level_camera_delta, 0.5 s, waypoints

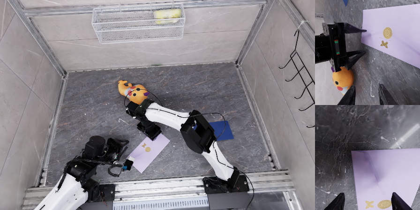R -53 919 372, 4 100 -6, 75 -7 -66, 62. L -161 841 290, 59 60 55, -31 79 -53, 29. Camera 958, -1 86 51, 100 2 0

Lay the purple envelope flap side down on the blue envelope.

R501517502500498499501 L499498503501498499501
